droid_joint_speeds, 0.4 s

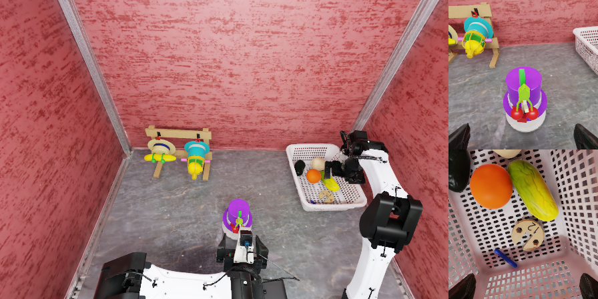R joints -12 121 116 -70 -1 1, 459 -398 152, 25 -5 -97, -21 -98 0, 90. L joints -86 92 64 -47 -73 -73, 181 14 210, 96 -1 -28, -2 -100 -4, 91. Camera -97 72 888, 69 0 -72, 1 -100 2

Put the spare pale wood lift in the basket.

[0.00, 0.00, 0.00, 0.00, 0.00, 0.00, 0.00, 0.00, 0.00, 0.00, 0.00, 0.00, 0.00, 0.00]
